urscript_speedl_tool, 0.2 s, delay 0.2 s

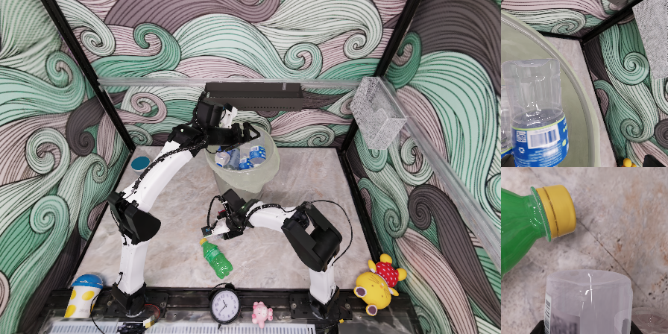R -111 838 381, -51 86 8, -37 -31 88, 50. L -5 534 581, 74 49 46, 65 -70 -30, 90. Camera 879, 0 76 64, 100 0 0

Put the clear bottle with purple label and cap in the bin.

speedl(in_tool([0.016, 0.013, -0.049, -0.05, -0.03, 0.08]), a=5) # right
rq_move(138) # right
speedl(in_tool([0.005, 0.001, -0.139, 0.21, 0.12, -0.18]), a=5) # left
rq_move(10) # left
